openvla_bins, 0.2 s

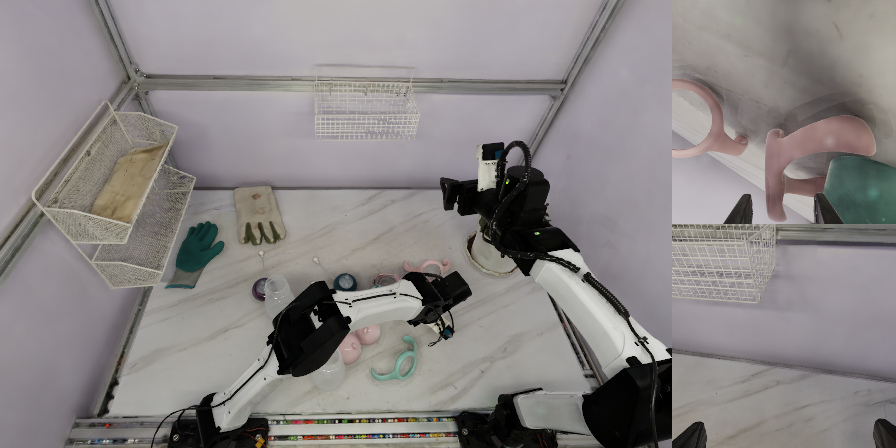R 284 -97 783, -20 -55 81, 98 -14 15, 93. L 190 182 909, 1 4 100, -73 68 -2, 33. Camera 870, 2 -65 -76

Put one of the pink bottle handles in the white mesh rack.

128 128 128 128 128 128 255 128 129 132 128 128 128 88
